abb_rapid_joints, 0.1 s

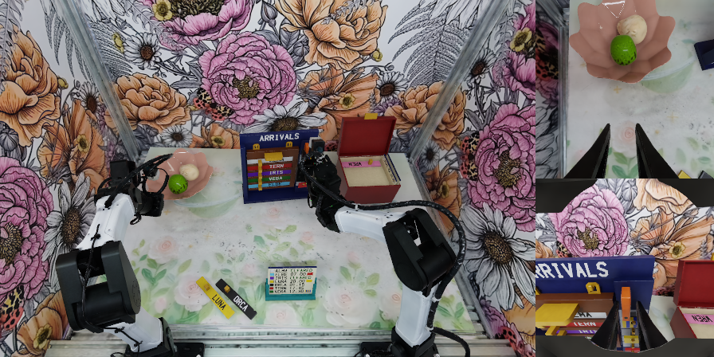R joints 30 110 67 42 23 2, 515 -83 241, 99 11 -2, 11 -99 -1, 23. L joints 16 91 68 -37 12 19, 384 382 143, 53 -5 -85, -11 -99 -1, 29. Camera -140 58 887, 65 -2 -76, -1 -100 2
T_ROB_R: MoveAbsJ [29.9,110.4,66.7,42.4,23.4,1.7], vmax, fine, tool0;
T_ROB_R: g_MoveTo 23.3;
T_ROB_L: MoveAbsJ [16.5,90.7,67.8,-37.1,11.6,19.1], vmax, fine, tool0;
T_ROB_L: g_MoveTo 29.2;

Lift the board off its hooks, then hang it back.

T_ROB_R: MoveAbsJ [31.7,106.6,61.1,46.0,24.8,-1.0], vmax, fine, tool0;
T_ROB_R: g_MoveTo 27.3;
T_ROB_L: g_MoveTo 30.3;
